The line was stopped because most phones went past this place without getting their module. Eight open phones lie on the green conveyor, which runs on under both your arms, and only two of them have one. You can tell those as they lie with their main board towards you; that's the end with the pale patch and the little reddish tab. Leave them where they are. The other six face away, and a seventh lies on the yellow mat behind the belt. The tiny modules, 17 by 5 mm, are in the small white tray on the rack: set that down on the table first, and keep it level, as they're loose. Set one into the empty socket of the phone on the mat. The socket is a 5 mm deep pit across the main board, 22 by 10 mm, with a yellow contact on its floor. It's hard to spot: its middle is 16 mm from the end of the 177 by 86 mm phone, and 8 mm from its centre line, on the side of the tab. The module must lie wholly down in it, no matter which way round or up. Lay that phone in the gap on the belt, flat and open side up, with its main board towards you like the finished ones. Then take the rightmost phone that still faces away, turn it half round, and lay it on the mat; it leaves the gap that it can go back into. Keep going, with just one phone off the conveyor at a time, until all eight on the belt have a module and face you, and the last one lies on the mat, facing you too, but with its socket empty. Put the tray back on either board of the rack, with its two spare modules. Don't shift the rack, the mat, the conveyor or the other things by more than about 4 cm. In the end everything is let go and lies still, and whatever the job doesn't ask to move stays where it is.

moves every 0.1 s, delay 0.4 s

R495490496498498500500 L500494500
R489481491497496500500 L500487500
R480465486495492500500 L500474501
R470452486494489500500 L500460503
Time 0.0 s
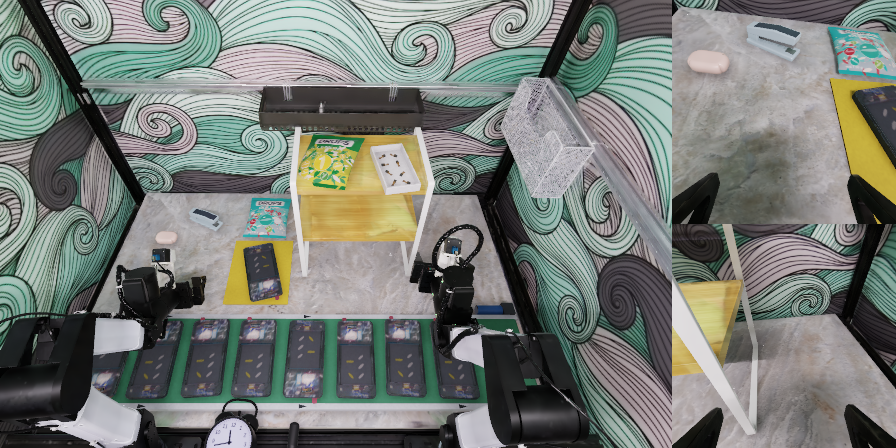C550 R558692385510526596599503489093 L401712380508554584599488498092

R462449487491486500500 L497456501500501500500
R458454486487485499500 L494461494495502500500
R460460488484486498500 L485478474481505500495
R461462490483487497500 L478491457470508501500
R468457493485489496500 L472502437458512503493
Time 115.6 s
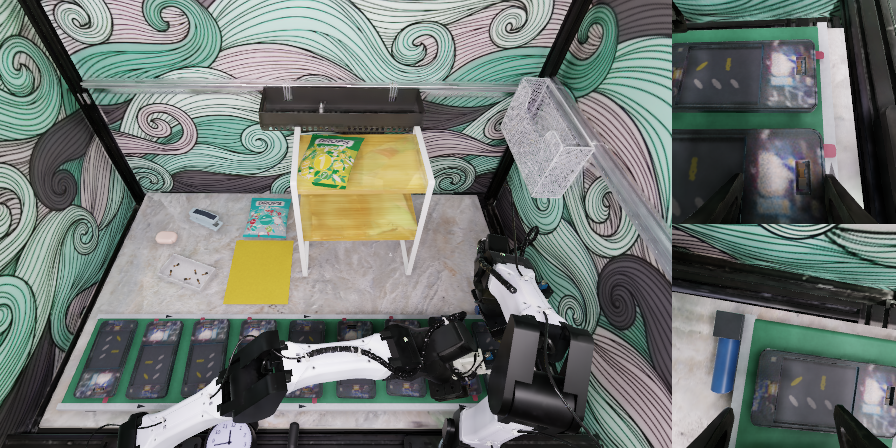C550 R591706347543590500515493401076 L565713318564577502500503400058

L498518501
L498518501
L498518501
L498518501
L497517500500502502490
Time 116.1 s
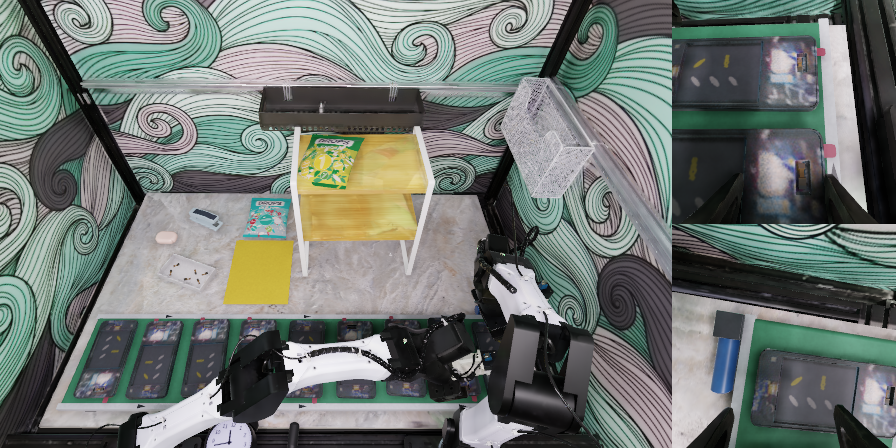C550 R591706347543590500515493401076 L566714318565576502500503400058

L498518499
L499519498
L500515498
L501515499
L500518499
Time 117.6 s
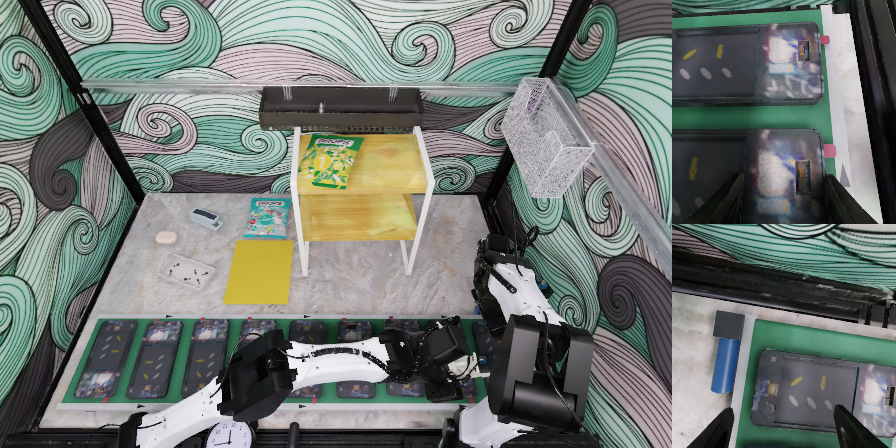C550 R591706347543590500515493401076 L565718319566575502498504400058

hold
L500501500500500500515
L500501500500500500515
L500501500500500500514
L498503499
L497504499
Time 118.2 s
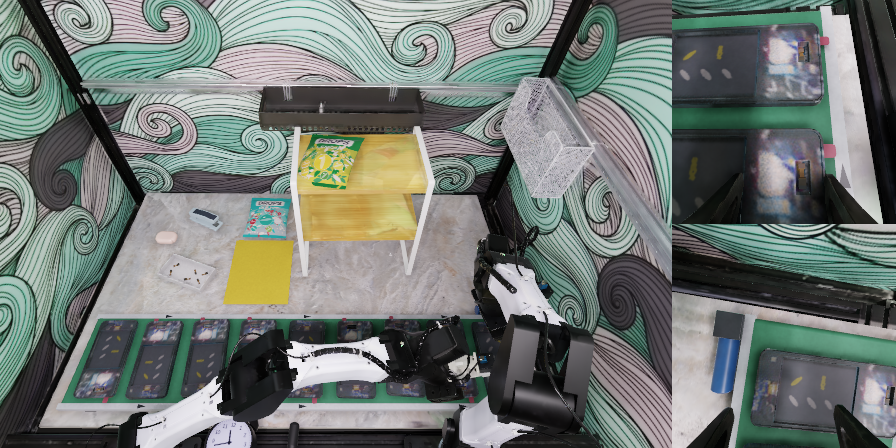C550 R591706347543590500515493401076 L566718319566575501498504400058

L497504499
L497496499
L498488499
L497476500
L498463500
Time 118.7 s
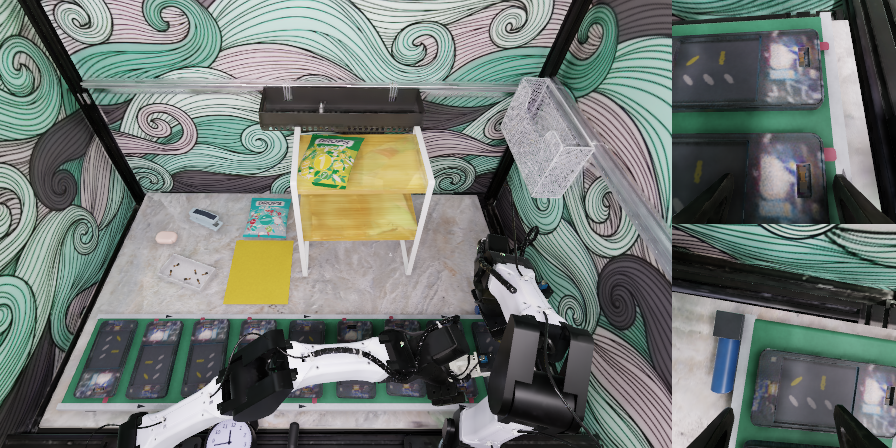C550 R591706347543590500515493401076 L566717319567574502498504400071

L490457505500499501500
L480458509500498502500
L457467519500496505495
L439477527500495507495
L426488533499494509493
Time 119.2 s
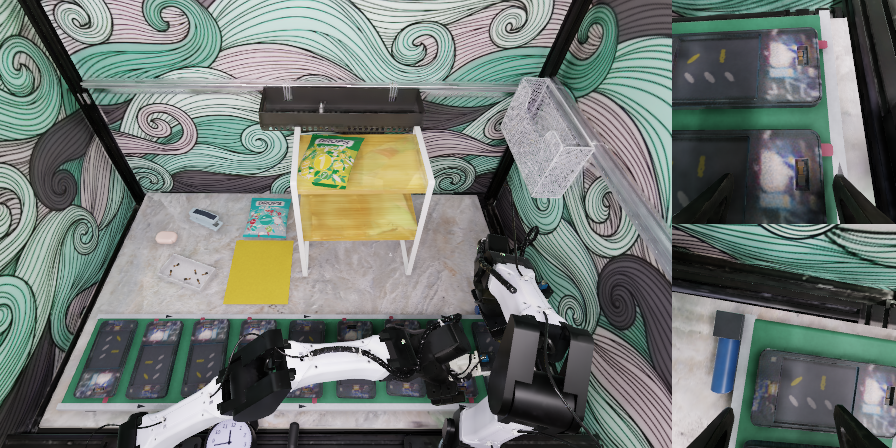C550 R591706347543590500515493401076 L565715319565576501498503400071

L425491535500495508495
R495500500 L426492533499495508493
R491500500 L427492531499496508495
R471500499 L427491529499497508493
R452500499 L424494528498497509495
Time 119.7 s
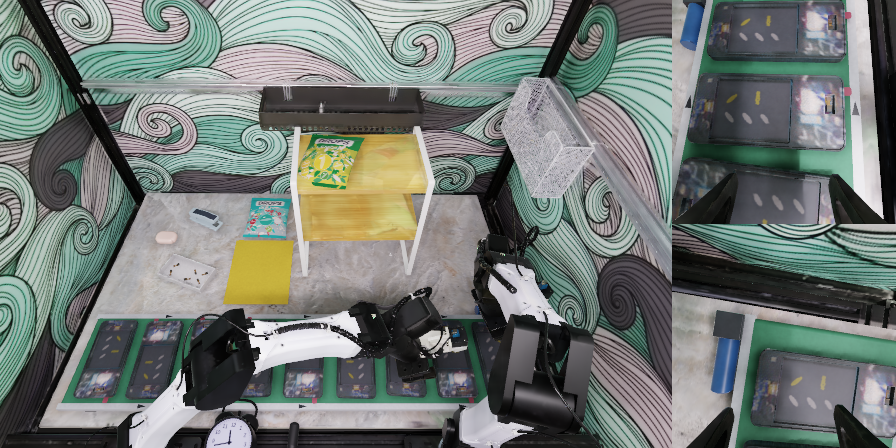C550 R591706347543590500515493401076 L545707328558581505505503400064

R431500497 L422497526497497510494
R423499494500503499500 L422499525496497511500
R420499492500506498500 L421501523495497511493
R420498493500508498500 L421502522495498512495
R427501492500510498500 L420503521494498512493
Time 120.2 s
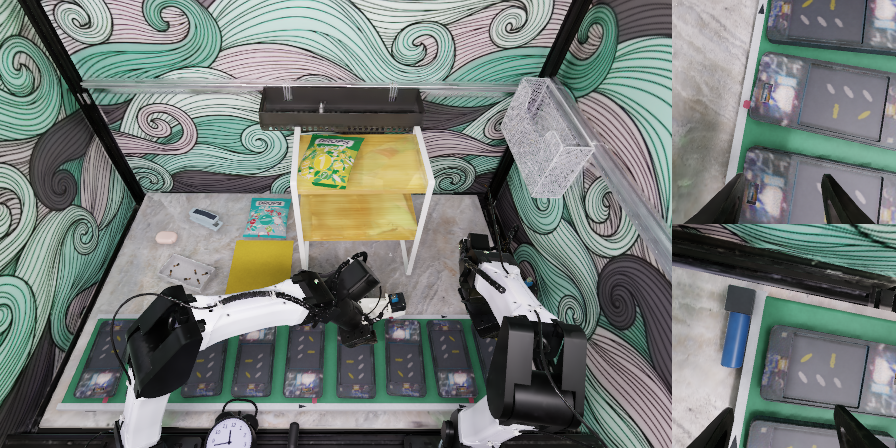C550 R581706349542591502519494402076 L514704344550586511515504401054

R434505491499510498500 L420503520493498512495
R455513488498510499500 L419503518492498512493
R472519488498509499500 L419503516492499512500
R490518488498507499500 L421503515491499511494
R497517491498505499500 L423500516492499511500
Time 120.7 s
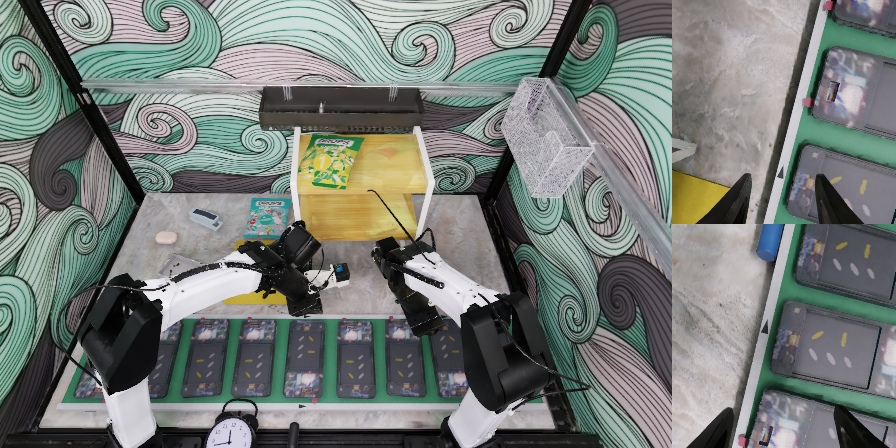C550 R547707351543590506523495403076 L483703360538591514524504403044

R499513492498503499500 L425498519492499510493
R499510491497501499500 L425500521491499511495
R500507491496501499500 L423507520489499512493
R500505490496500499500 L422512518487498513495
R501505489496500498500 L422513516486498512493
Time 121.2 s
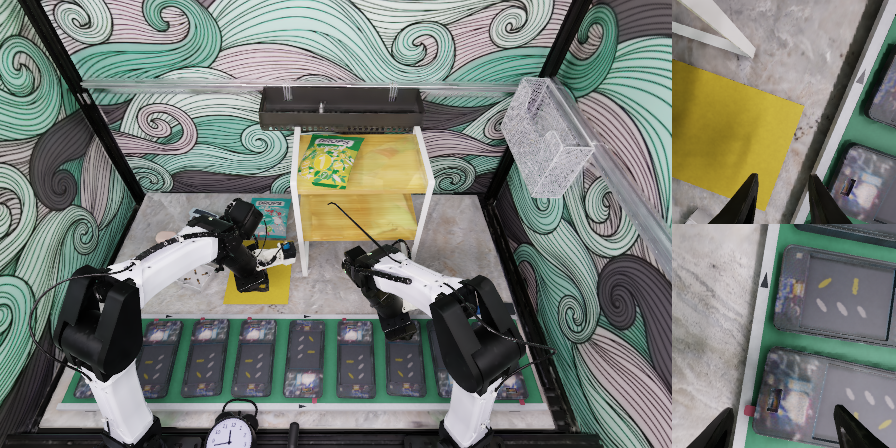C550 R537712350543590504516497401076 L450703373526596512533503406035

R501505490496500498500 L423511516486498512500
R501504491496500498500 L424516515485498511494
R501502493497500499500 L424522513485497510500
R502500494 L431533509484497509494
R502499495 L439541505484498508500
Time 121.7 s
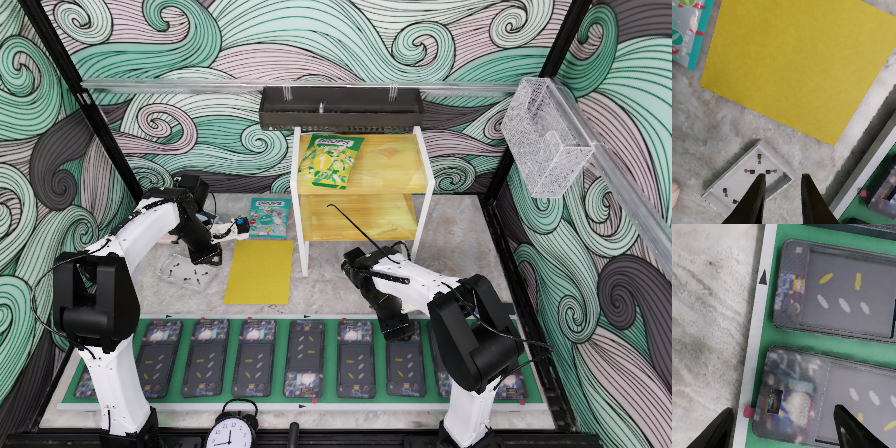C550 R537713350543590504515497401076 L419701388515598512541505409025

R502499497 L459542498485499506500
R501498499 L477539493487501504500
L492531487489501502500
L498524488492501501500
L501519488492501500500
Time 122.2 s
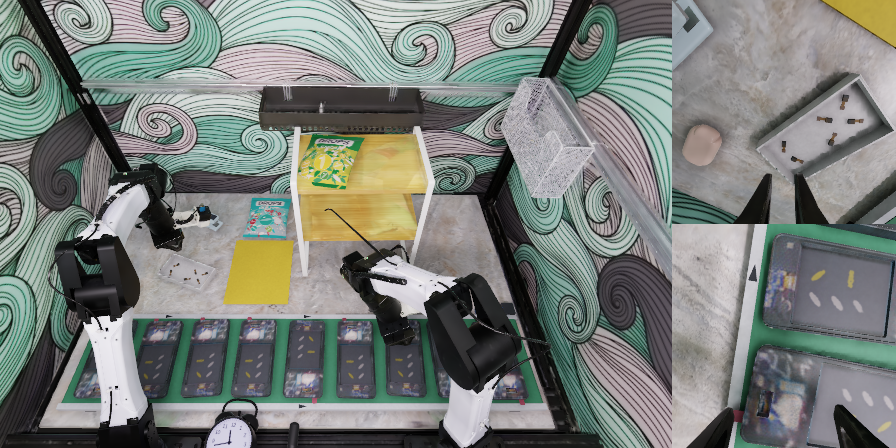C550 R537715348544590501515494401076 L391707400504600508547505412017

L503517487492501500500
L503513488492501500500
L503513487492501500500
L503513486491500500500
L504513486491500499500
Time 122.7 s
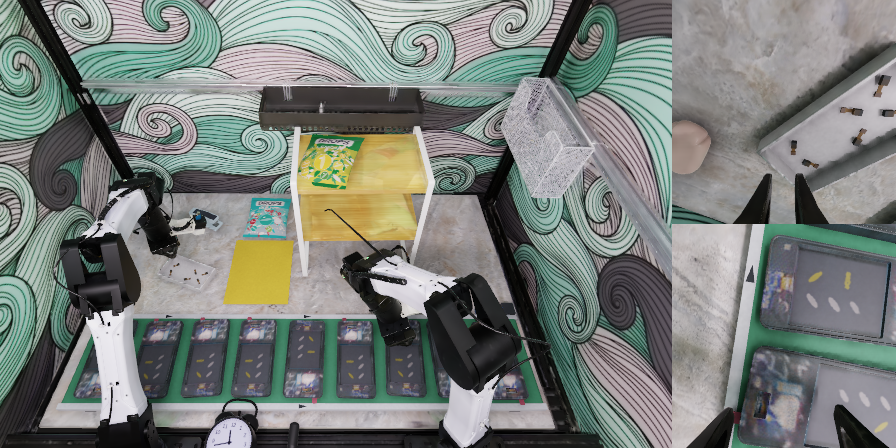C550 R537714347544590500515493401076 L384716401501600503547502412017

L503513488492500499500
L502509490494500499500
L501503494497500500500
L501498497
L500498499
